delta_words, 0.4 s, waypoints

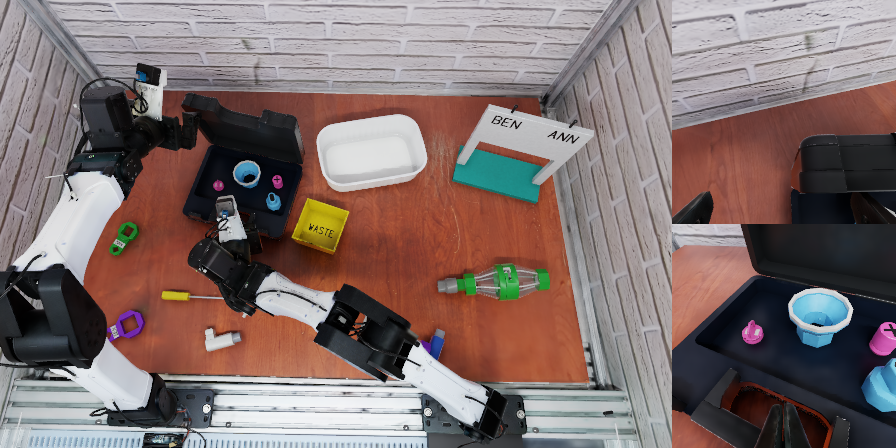R -217 857 325, -18 42 89, 98 4 18, 0. L -319 709 496, 21 54 81, 97 1 -25, 88. Camera 911, 1 94 34, 100 -1 0

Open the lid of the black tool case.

R right 2 down 11 near 5 tipnear 1 ccw 1 tipright 2 L right 9 down 7 away 48 tipnear 2 ccw 1 open 1
